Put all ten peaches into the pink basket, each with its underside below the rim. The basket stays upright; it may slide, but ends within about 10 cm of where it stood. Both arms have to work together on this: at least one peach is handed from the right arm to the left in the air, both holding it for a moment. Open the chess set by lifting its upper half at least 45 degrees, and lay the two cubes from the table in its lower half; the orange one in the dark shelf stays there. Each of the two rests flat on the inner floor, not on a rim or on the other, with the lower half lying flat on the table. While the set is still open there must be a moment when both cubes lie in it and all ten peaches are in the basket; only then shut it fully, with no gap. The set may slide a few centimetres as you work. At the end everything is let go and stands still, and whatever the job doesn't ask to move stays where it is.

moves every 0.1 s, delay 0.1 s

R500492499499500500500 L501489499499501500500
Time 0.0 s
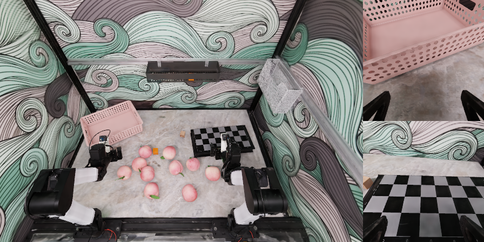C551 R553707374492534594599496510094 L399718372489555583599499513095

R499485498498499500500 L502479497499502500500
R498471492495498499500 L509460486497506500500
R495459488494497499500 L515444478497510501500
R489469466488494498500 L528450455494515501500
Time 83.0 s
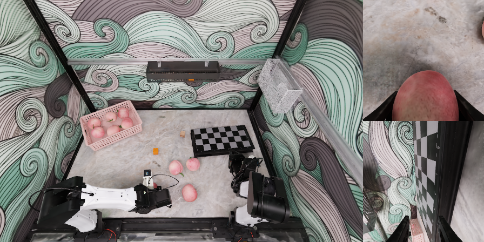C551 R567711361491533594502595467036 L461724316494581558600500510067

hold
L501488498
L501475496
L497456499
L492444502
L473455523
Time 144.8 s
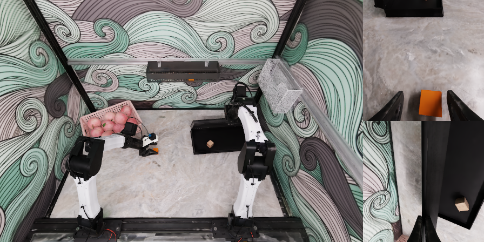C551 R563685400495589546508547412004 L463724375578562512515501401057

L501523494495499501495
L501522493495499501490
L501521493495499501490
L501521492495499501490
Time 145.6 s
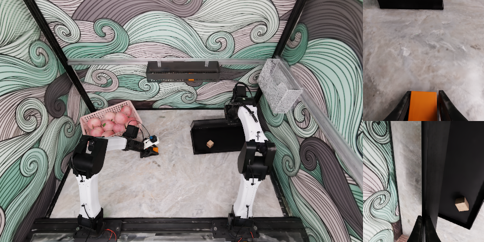C551 R563685400495589546508547412004 L464730373578562511515498401033

L499501501500500501490
L499501501500500501490
L499501501500500501495
L494487500500498501495
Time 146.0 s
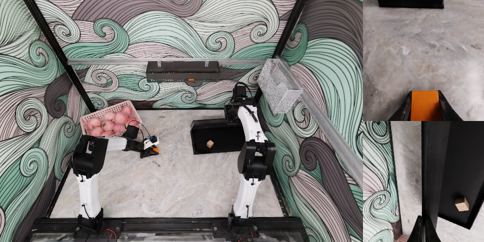C551 R563685400495589546508547412004 L464730373578562511516497401028

L489473499500496501495
L497462499500490501505
L508451499501484500500
L535457502502478499500
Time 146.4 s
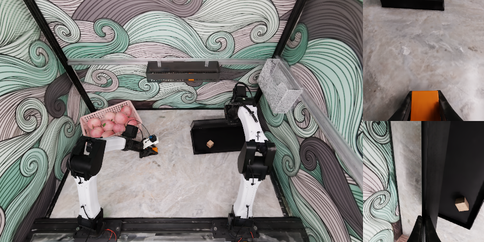C551 R563685400495589546508547412004 L463726372576564513520496402028

L560468506502474499500
L577478511502470499500
L579480517503464498500
L576478525504460497500
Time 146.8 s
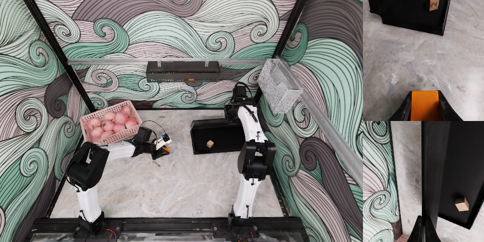C551 R563685400495589546508547412004 L483720368570566525537496407028

L576478532505458496500
L575477534506457496500
L573478530505457496500
L560488529504460498500
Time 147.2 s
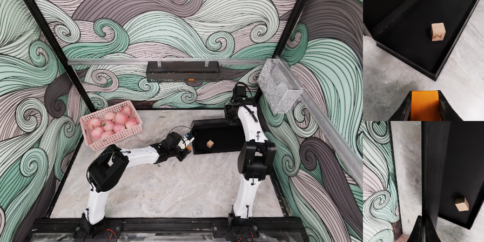C551 R563685400495589546508547412004 L513717370559565547563498422028

L545499528502463499500
L518517530501469501500
L500530532500475502500
L487530531500481503500
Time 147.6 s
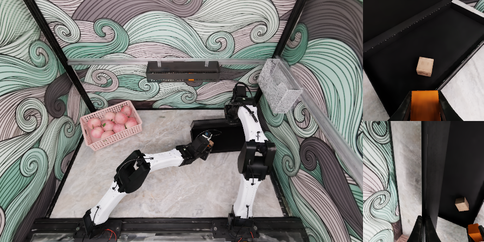C551 R563685400495588546508547412004 L534719375546563562581498442028

L488523529501485502500
L490513523502489501500
L490517519501492502500
L491511513501494502500
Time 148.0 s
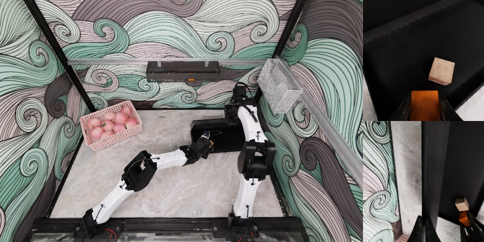C551 R563685400495588546508547412004 L533726381538563568588498452028

L492508509501496502500
L492507506500497503514
L492506505500497503514
L492506505500497503509
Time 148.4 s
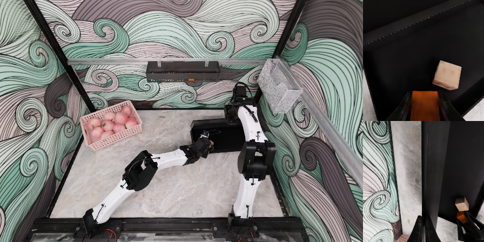C551 R563685400495588546508547412004 L533727383537562569589498454036

L494507504500498503500
L493507504500498503500
L494506503500498503500
L495506502
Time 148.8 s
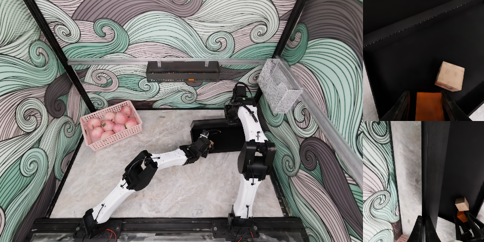C551 R563685400495588546508547412004 L532727383536562569589498455040

L495506501
L496506500
L496506500
L496506500
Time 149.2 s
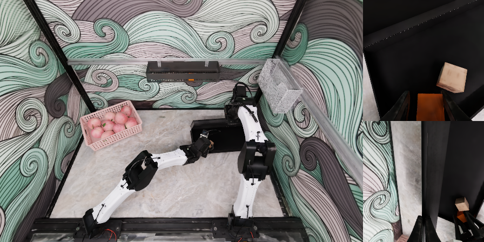C551 R563685400495588546508547412004 L532727384535562570590499456040

L497505500
L497505499
L497505499
L498505498
L498505499
L498505499
L498505499
L498505499
L498505499
L498504499
L498504499
L499503499
L499503499
L499503499
L499503499
L499503499
L499503499
L499503499
L499503499
L499503499
L499503499
L499498497
L498493495
L497485489
L495477484
L492467477
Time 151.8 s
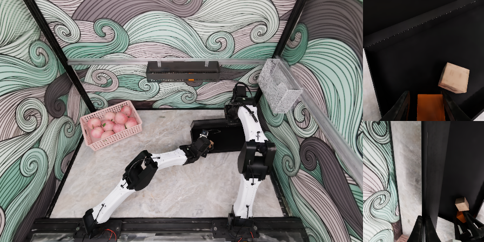C551 R563685400495588546508547412004 L531727384534562571590499457040

L491458475
L495449473500502498500
L497441474500502496500
R500499498501500501500 L484430475500503495500
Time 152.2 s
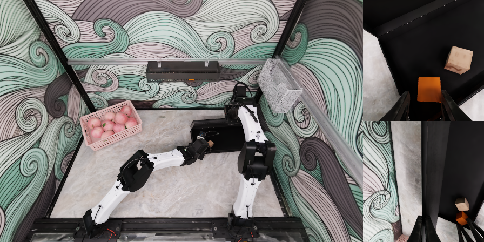C551 R563685400495588546508547412004 L525725378529567568590505457040

R500499497502500501500 L470421476500504493500
R500499494505500501500 L455415477500505491500
R499498491507500501500 L452407484502506486500
R500498488510500501500 L447407492504506484500
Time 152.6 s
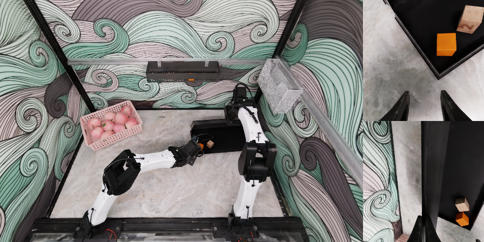C551 R563685399495587549508549413004 L507721366522578559588511453040

R500498486511500502500 L446413494504507484500
R500499485514500502500 L448422491504508485540
R501499486515500502500 L449427488504510486540
R501501488517500503500 L456438488504510487536
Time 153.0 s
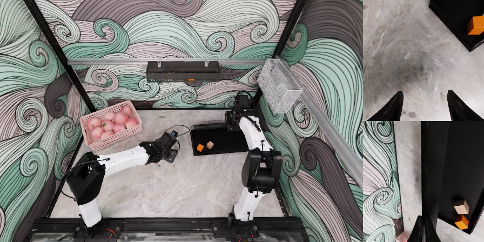C551 R563687393495582557508557418004 L481709362523582552587507451069

R501501489518499503500 L462447490505510487515
R501503491520499503500 L478456494507509487508
R501503491520499503500 L489461497508508488500
R501504492520500503500 L505459503511507487500
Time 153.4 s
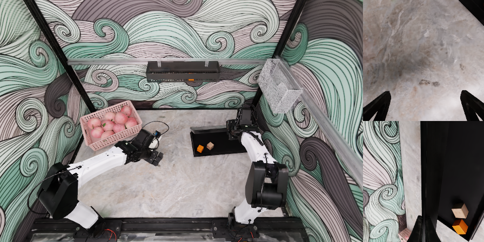C551 R564691386493573568507569428004 L462706356524586544585503447094

R501505493520500503500 L514455508513505487500
R501505494520500503500 L519453511515504486500
R501506495520499503500 L519452512515503486500
R501507495519499503500 L519451513515502486500
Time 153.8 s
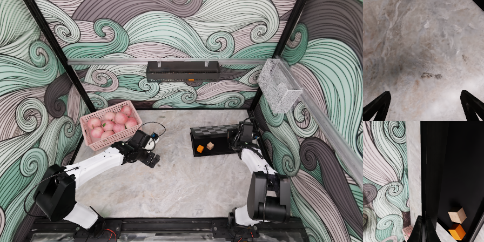C551 R564696381492561579506579440004 L459708354525588541583502444094

R501507495519499503500 L518451513515501486500
R501509495517500503500 L517454514515501486500
R501510494516500503500 L516461514513500488500
R500512495515500503500 L514472513510500491500
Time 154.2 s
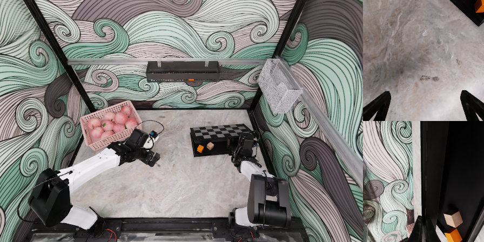C551 R565701377492548587505588452004 L461701355531583546582500443094

R501515495514499503500 L510483510506500494500
R501519495512499503500 L506490508504499496500
R501523494509499502500 L503494505502499498500
R500528493506500502500 L501497502
